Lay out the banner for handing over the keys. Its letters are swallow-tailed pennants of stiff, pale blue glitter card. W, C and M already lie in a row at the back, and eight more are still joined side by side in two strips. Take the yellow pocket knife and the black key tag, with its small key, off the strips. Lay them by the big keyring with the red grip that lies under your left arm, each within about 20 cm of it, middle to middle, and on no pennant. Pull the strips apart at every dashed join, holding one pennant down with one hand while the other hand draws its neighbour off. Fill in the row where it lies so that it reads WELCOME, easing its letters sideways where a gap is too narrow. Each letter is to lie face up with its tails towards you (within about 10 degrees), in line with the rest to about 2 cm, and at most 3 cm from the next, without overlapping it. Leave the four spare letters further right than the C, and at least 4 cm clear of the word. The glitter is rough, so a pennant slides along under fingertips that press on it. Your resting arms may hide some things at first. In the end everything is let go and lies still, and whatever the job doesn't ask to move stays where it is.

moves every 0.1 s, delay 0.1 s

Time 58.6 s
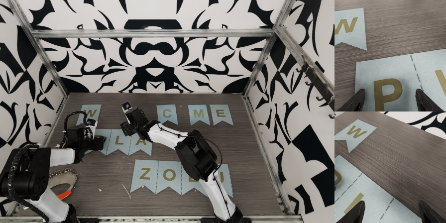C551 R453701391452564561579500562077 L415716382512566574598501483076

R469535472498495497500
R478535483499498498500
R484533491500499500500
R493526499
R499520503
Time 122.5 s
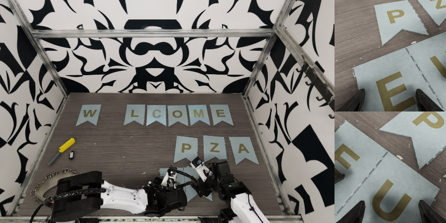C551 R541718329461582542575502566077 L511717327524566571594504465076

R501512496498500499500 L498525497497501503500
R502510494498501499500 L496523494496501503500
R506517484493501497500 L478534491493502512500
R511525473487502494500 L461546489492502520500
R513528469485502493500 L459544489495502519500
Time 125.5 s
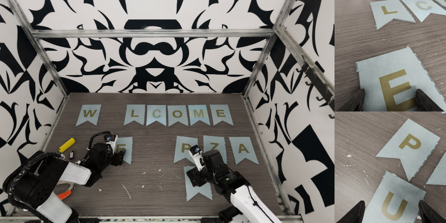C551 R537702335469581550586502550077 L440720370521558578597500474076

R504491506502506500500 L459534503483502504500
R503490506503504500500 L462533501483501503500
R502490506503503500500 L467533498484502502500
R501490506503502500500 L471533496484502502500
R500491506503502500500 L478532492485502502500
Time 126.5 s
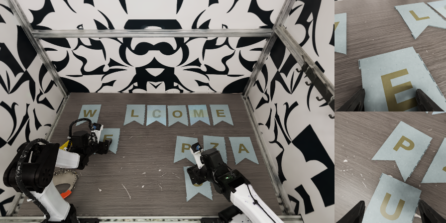C551 R538700336472580553589501546077 L423720382522559578596500473076

L501501500
L502499499
L501499499
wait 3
L500489497496500502500
L499480496495499503500
L504476504499498502500
L512473516506499499500
L516485519508501497500
L516494517508501496500
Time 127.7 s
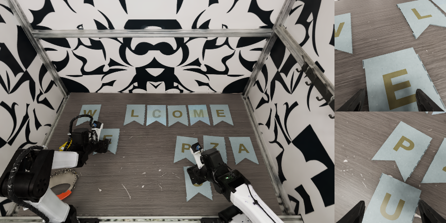C551 R538700336472580553589501546077 L423716381517564575597504475076

L511509512505501495500
L509517507503502495500
L506516502500502495500
L505522491494502496500
L502526486491501497500
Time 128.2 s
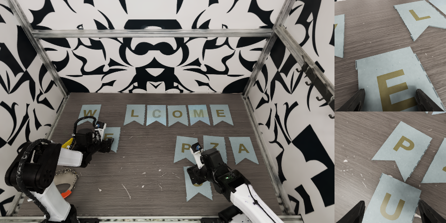C551 R538700336472580553589501546077 L425719384518561577597504474076

L499529484489500497500
L499530487488501498500
L499530489488502499500
L498531496488502499500
L496532501487502500500
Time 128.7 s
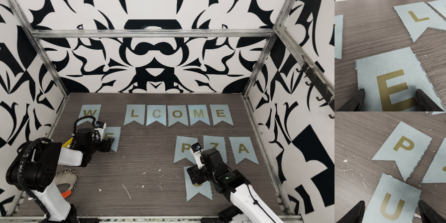C551 R538700337472580553589501546077 L425720385521560577596501473076

L495534508486501500500
L494535512485500501500
L494536516485499501500
L494537518485499501500
L494538519485498501500
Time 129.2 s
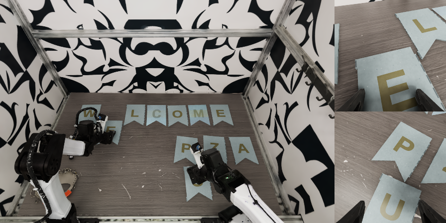C551 R538700337472580553589501546077 L425720399523561576596500471076

L493539519485498501500
L492540518485498501500
L492541518485498501500
L492541517485498501500
L493542517485498501500
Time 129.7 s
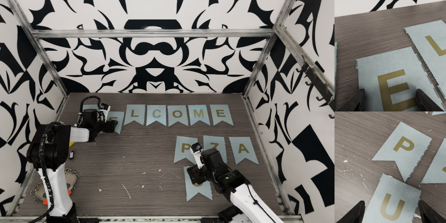C551 R538700337472580553589501546077 L425720415522561576596500471076

L493542512486498501500
L493542509487498501500
L493541502487498501500
L493541499488498501500
L495533496490499501500
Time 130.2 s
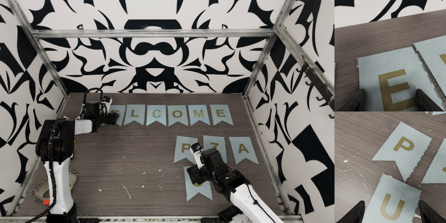C551 R538700337472580553589501546077 L425720426522561576596501472076

L497525496493499500500
L497514499497500500500
L498504506502500500500
L499492505
L500481504501499500500
L499470493500498500500
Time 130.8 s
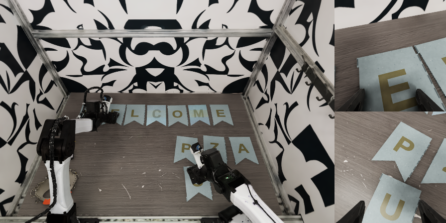C551 R538700337472580553589501546077 L425720427522562575596500472076

L498460483499497500500
L497454460498496500500
L497450444497495500500
L496462423495494500500
L497475413493493500500
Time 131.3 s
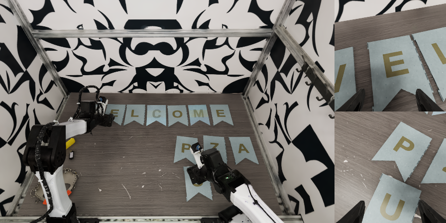C551 R538700337472580553589501546077 L421709408513570570598503478076

L498485408492492499500
L498487409491491499500
L497484424493491498500
L498481436494492498500
L499487456495493497500
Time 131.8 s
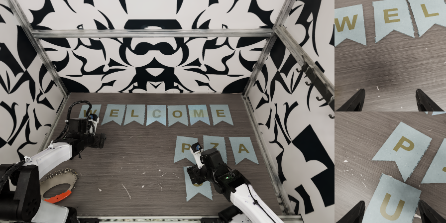C551 R538700337472580553589501546077 L419703372505578563599504486076

L501494467495495497500
L502500481496497497500
L503501490498498497500
L504499498500498496500
L505497501502499496500
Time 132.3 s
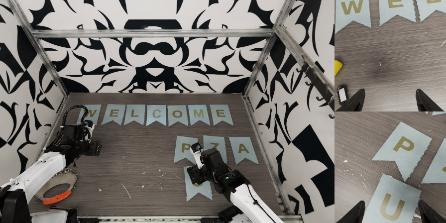C551 R538700337472580553589501546077 L418702363502582558599505490076

L505496503503499496500
L505495503503499496500
L505495504503500496500
L505494504503500497500
L504496504503500498500
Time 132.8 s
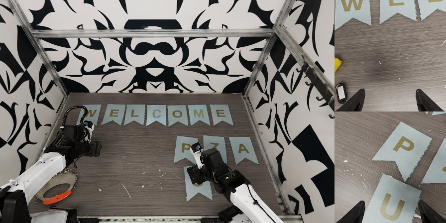C551 R538700337472580553589501546077 L418702362503582558600503492076

L503496504
L502497503
L501498502
hold
hold
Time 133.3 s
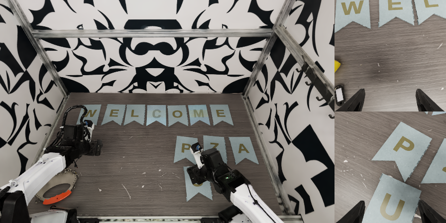C551 R538700337472580553589501546077 L419701363504580560600502492076

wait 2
L500501506
L501502513501501500500
L503503528503502500500
L504502542505502500500
L506496562508503500500
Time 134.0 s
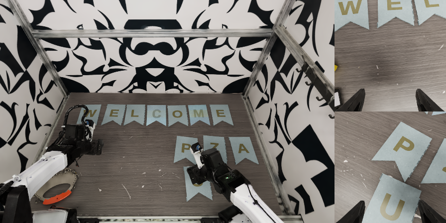C551 R538700337472580553589501546077 L419704367505581559600501491076

L508491576512503499500
L509490584514504499500
L510493584515504499500
L510495583514504500500
L510495583514505500500
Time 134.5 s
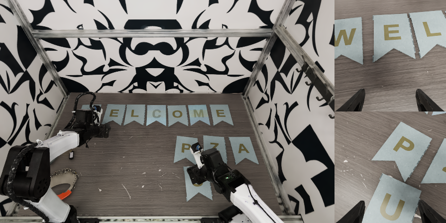C551 R538700337472580553589501546077 L423706396508574567599500489076

L510495578513505500500
L510496572513505500500
L508500559511504500500
L507505550509503500500
L505513537506503500500
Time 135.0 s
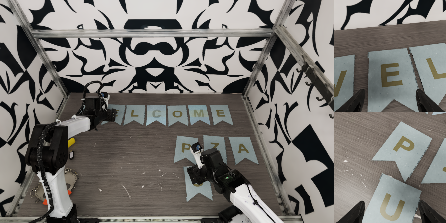C551 R538700337472580553589501546077 L426707421511565576599500485076

L504518529505503501500
L503513518504502501500
L501506513504502501500
L501498511504501501500
L501496510504501501500
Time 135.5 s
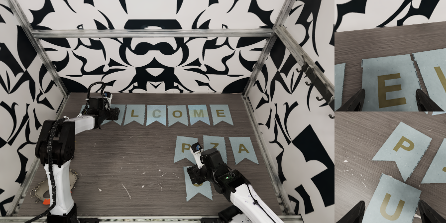C551 R538700337472580553589501546077 L427712426513563577599500484076

L501498509503501501500
L500498509502501501500
L500500507
L500501504
L500502501
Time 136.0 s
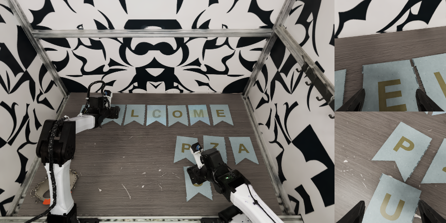C551 R538700337472580553589501546077 L427712428513561578599501483076

hold
hold
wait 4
L499509501502500500500
L498518503503499500500
L497529500501499501500
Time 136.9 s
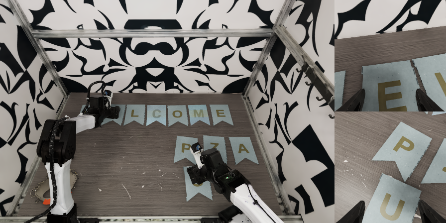C551 R538700337472580553589501546077 L427712430513559579599501483076

L497538494497499501500
L496539486492499501500
L496537481490499501500
L485545471485495502500
L475561460478492503500
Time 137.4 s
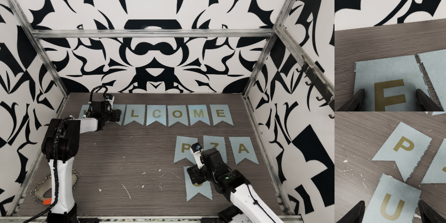C551 R538700337472580553589501546077 L427720430513560579598501483076

L472560459478490504500
L469558458478489505500
L467558456478489505500
L465558454477488506500
L476539467484492504500
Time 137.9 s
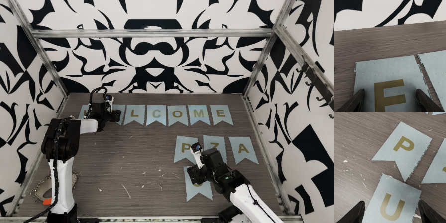C551 R538700337472580553589501546077 L427720429513558580599500484076

L487521481491496502500
L488510487495496502500
L487500493498495502500
L490491491497497502500
L494482490495498502500
L493472482494498502500
L492462476495498502500
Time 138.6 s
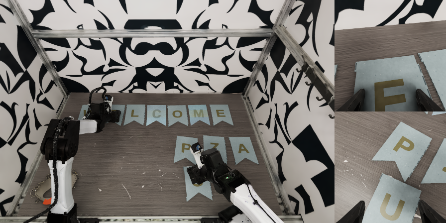C551 R538700337472580553589501546077 L426719427513561578599500484076

L491456462495497502500
L490460447493497502500
L488478426489496503500
L487493413486496503500
L487504404485496503500
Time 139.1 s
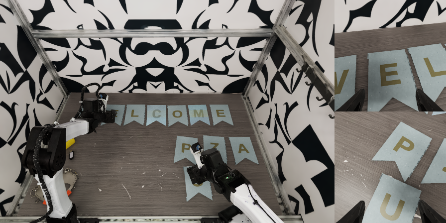C551 R538700337472580553589501546077 L424704409511565575599500485076

L487506403485495503500
L487501409486495503500
L487496415487495503500
L489496428488495502500
L490500434487496502500
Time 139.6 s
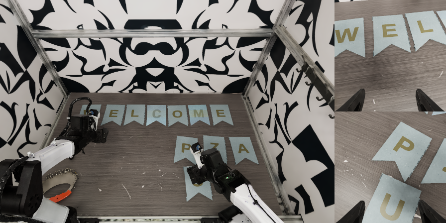C551 R538700337472580553589501546077 L421700378508573568599501487076

L491508447487496502500
L492513456487496502500
L493516467489496502500
L494516475491496502500
L495513480493497501500
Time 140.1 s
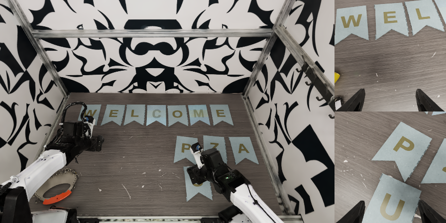C551 R538700337472580553589501546077 L420698367507577563599501488076

L496511483494497501500
L496510485495497501500
L496509485496497501500
L497508488496498501500
L498505492498498500500
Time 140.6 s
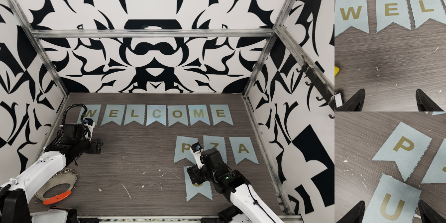C551 R538700337472580553589501546077 L419701364505580560599501490076

L499502497
hold
hold
hold
hold
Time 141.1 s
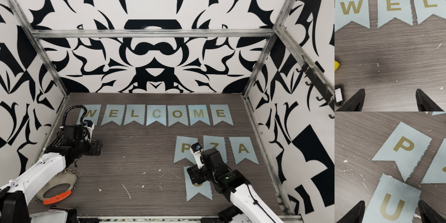C551 R538700337472580553589501546077 L419701363504580560600501491076

L501501507
L502501514502501500500
L503501529504502500500
L505499544506502500500
L507493565511503499500
L509487580515504499500
L511487588517505498500
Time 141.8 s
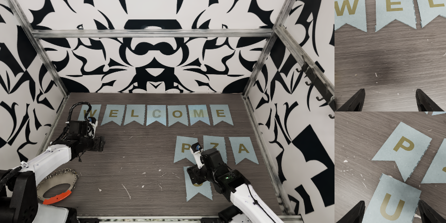C551 R538700337472580553589501546077 L420706376504580559600501491076

L512488589517505498500
L513489588517506498500
L513490587517506498500
L513491581517506498500
L512492576516506498500
